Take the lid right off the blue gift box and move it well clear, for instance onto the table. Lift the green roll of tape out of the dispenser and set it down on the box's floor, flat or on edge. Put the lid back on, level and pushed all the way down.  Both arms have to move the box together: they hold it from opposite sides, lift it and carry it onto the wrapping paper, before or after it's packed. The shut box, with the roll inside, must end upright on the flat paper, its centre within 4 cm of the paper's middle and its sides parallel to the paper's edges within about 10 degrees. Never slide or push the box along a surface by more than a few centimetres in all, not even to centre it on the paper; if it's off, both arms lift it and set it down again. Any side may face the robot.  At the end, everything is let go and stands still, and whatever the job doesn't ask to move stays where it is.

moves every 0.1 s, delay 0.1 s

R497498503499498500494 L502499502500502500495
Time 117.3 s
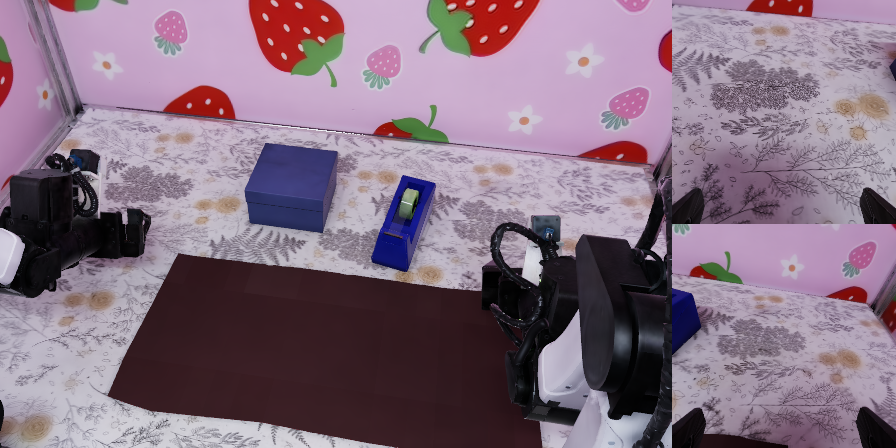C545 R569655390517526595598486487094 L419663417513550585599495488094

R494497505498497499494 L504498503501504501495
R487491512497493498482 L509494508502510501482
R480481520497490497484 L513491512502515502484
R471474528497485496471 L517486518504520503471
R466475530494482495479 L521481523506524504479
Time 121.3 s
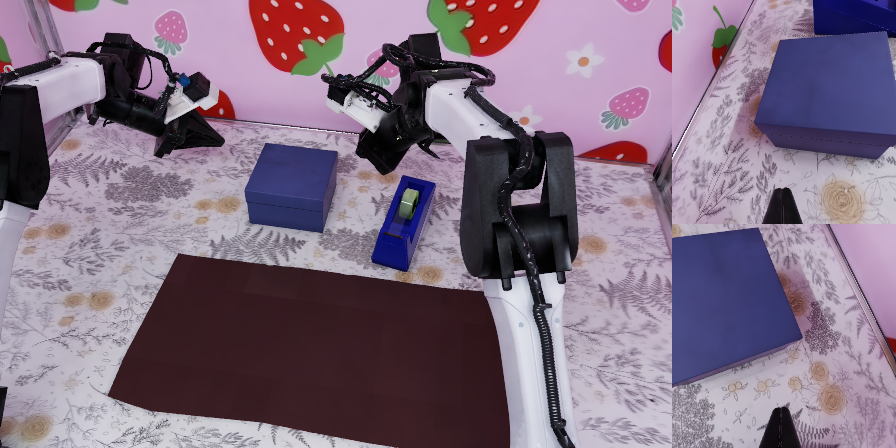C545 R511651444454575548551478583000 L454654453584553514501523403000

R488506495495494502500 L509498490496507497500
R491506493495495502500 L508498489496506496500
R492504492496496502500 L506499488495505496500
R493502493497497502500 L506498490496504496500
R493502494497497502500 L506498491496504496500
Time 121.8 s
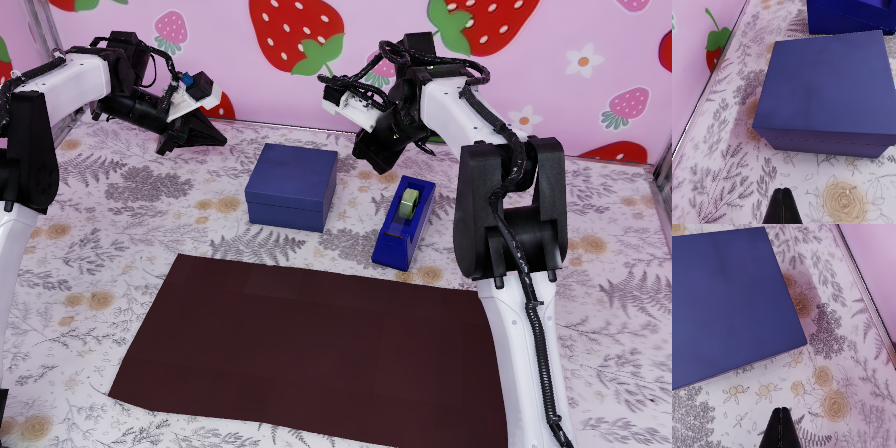C545 R509652444453576545549479585000 L455654453584554511498523403000

R493502494497497502500 L506497491496503496500
R493501495497498502500 L505498493497503496500
R494501497498498502500 L504498495498502497500
R497501498 L502499497
hold
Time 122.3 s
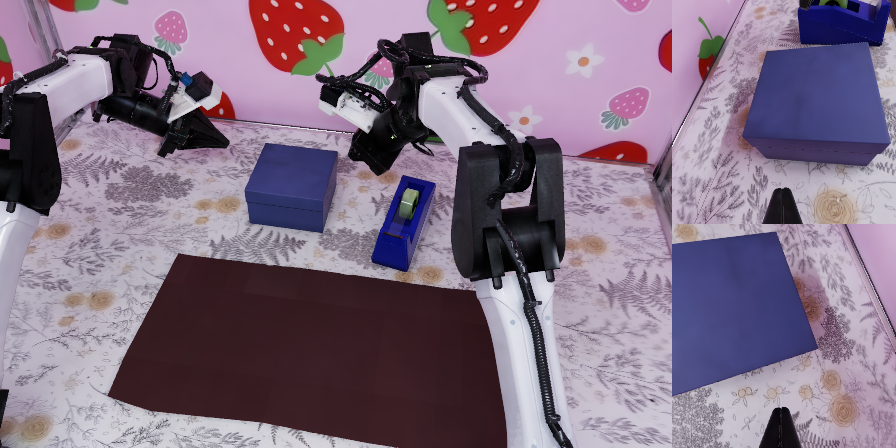C545 R507652443450576542547483587000 L457654451586551507495520402000

hold
hold
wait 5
R499507500 L504508498
R498515499499499499500 L508515496
R496529498498499498500 L514527493
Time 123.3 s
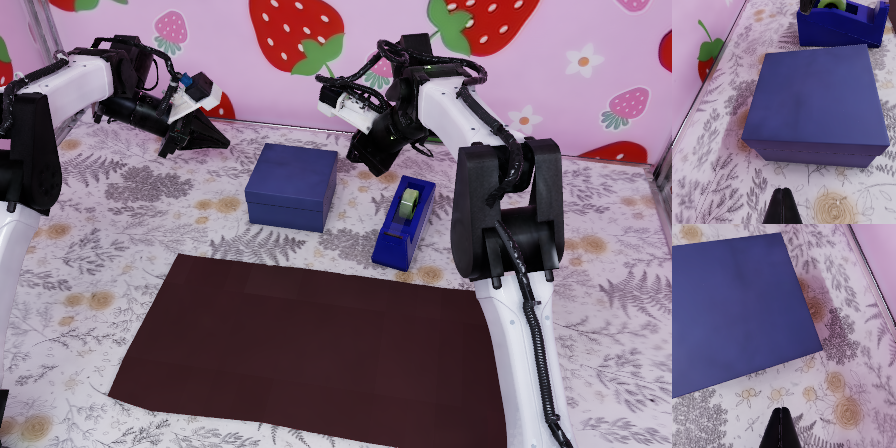C545 R507653443450576542547483587000 L457655451586550506495520402000

R495539496497498497500 L517528493
R495538496497498498500 L515517497503499501500
R494536497 L511509503506498501500
R493529500 L507506507507498501500
R494521501 L503504507506497501500
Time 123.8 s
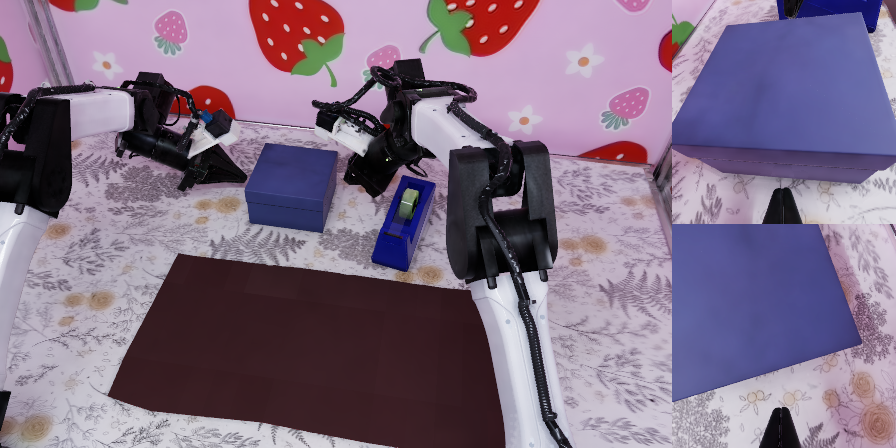C545 R506665441450578537545486588000 L463669446587550502493516402000

R494518503 L503504507505497502500
R494518502 L504506505504498502500
R495515501 L503503504503498502500
R495515500 L503505503502498502500
R495515500 L502508502500497502500
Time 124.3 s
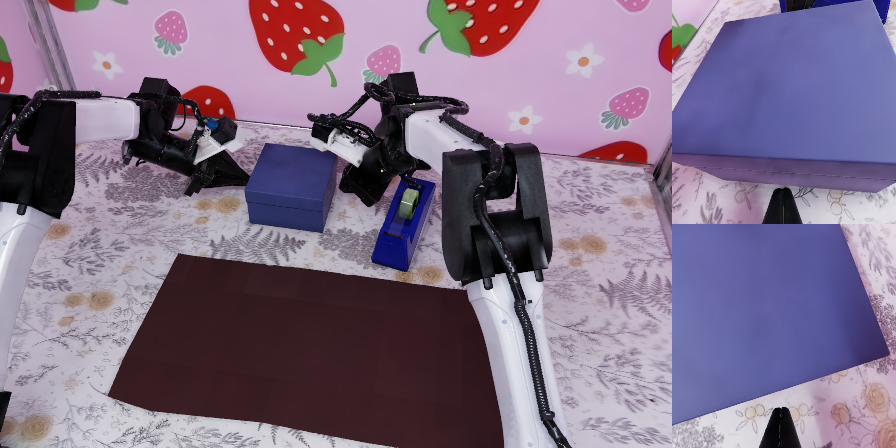C545 R504668442450577538544485589000 L465670447587549504493520402000

R495514500 L502509502500497503500
R495513499 L502509501500497503500
R495511499 L502507501500498503500
R496509499 L502507501500498503500
R496509500 L502506501500498503500
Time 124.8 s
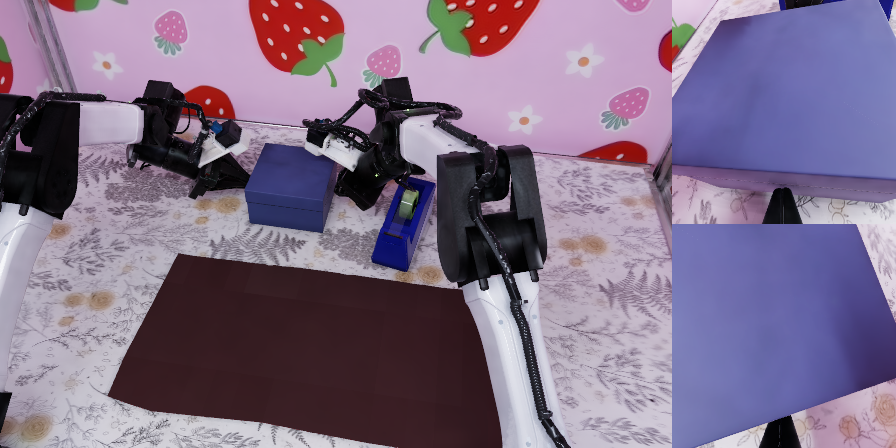C545 R502670442449577538543484589000 L467672447587549504494520402000

R496509500499502498500 L503506502500497503500
R496508501499503498500 L503506501500497503500
R496505502500503498500 L504506500500498503500
R497501503 L503505500500498502500
R497500503 L503503500
